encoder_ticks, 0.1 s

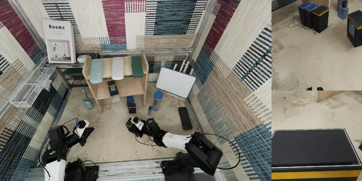R joints 43 79 23 32 -14 -8, 251 -27 107, 49 77 -41, 85 -53 1, 61. L joints 18 33 36 -47 54 42, 201 224 207, 63 -64 -44, -72 -69 -3, 6. Camera -83 -31 900, 64 -4 -77, -6 -100 0
2535,2949,2311,2407,1887,1956,61,2255,2428,2453,1514,2658,2522,6

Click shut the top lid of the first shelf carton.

2633,2974,2347,2400,2248,2112,58,2251,2437,2464,1489,2679,2532,6
